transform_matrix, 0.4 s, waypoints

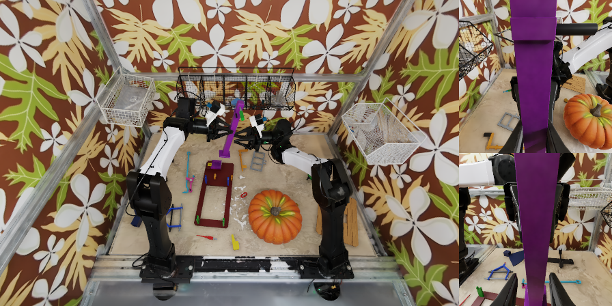R 423 37 302, -10 99 7, 99 10 -4, 33. L 425 65 351, 8 -97 -23, -100 -9 4, 22. Camera -118 66 881, 63 0 -78, 0 -100 0
right matrix: 0.046 0.994 -0.101 0.423 -0.065 0.104 0.992 0.037 0.997 -0.039 0.070 0.302; gripper: 0.033
left matrix: 0.058 -0.995 0.080 0.425 -0.222 -0.091 -0.971 0.065 0.973 0.039 -0.226 0.351; gripper: 0.022

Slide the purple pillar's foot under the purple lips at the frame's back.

right matrix: 0.049 0.994 -0.094 0.424 -0.063 0.097 0.993 0.051 0.997 -0.043 0.067 0.305; gripper: 0.035
left matrix: 0.058 -0.995 0.075 0.425 -0.219 -0.086 -0.972 0.065 0.974 0.040 -0.223 0.351; gripper: 0.000
